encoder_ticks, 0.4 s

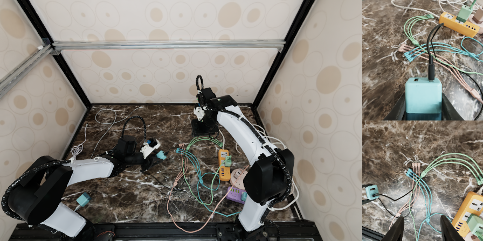R joints 21 104 100 -71 -8 10, 362 -142 199, 20 23 -95, 23 -96 -18, 48. L joints -27 95 38 17 34 18, 306 44 81, 31 -79 -53, -90 -43 11, 40. Camera -60 -58 798, 64 -1 -77, -1 -100 0
2290,3227,3191,1241,1958,2162,48,1740,3133,2481,2245,2438,2248,40

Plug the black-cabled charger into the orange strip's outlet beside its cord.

2429,3263,3236,1455,1869,2195,48,1820,3174,2456,2515,2598,2560,0
